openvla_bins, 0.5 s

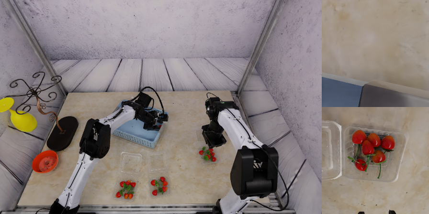R 221 170 827, 0 66 75, 29 71 -64, 20. L -6 107 1034, 64 46 61, -17 87 -47, 41. Camera 874, -1 -66 -75

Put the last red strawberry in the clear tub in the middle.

128 128 128 128 128 128 60 127 127 129 129 127 127 31
